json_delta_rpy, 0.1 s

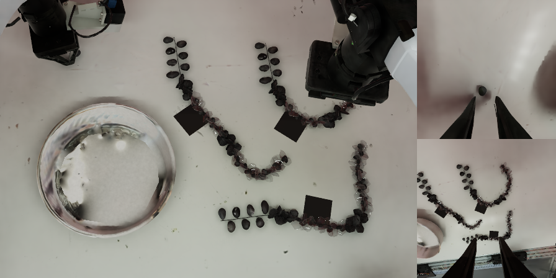R 321 -234 169, 11 -2 -99, -19 -98 0, 36. L 468 163 21, -5 -14 -99, -97 -21 8, 30. Camera 1 2 853, 34 -8 -94, -4 -100 7

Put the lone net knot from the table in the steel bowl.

{"left": {"position": {"x": 0.5, "y": -0.5, "z": -2.9}, "grip": 0.33}}
